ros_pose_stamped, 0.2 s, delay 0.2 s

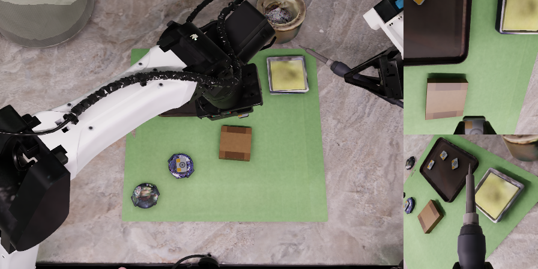R 350 -240 124, 17 76 -62, 61 -58 -55, 18. L 302 -53 109, 9 -32 -94, 10 -94 33, 17. Camera 0 5 859, 32 1 -95, 0 -100 -1
right_pose: {position: {x: 0.3503, y: -0.2396, z: 0.1239}, orientation: {x: -0.863, y: -0.258, z: -0.213, w: 0.380}}
right_gripper: {position: 0.0180}
left_pose: {position: {x: 0.3021, y: -0.0528, z: 0.1087}, orientation: {x: 0.984, y: 0.057, z: 0.039, w: 0.165}}
left_gripper: {position: 0.0170}

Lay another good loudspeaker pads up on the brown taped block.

right_pose: {position: {x: 0.3502, y: -0.2395, z: 0.1237}, orientation: {x: -0.863, y: -0.258, z: -0.212, w: 0.380}}
right_gripper: {position: 0.0000}
left_pose: {position: {x: 0.2742, y: -0.0393, z: 0.0553}, orientation: {x: 0.997, y: 0.076, z: 0.007, w: 0.009}}
left_gripper: {position: 0.0101}
